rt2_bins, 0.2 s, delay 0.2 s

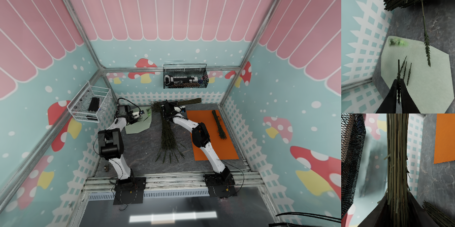R 564 -43 198, 83 -53 -18, -28 -13 -95, 38. L 496 317 119, 68 -23 -70, -72 -39 -57, 6. Camera -126 55 884, 65 -4 -76, -5 -100 2

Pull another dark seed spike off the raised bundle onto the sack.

0 128 128 128 128 128 128 255 127 126 126 126 128 129 128
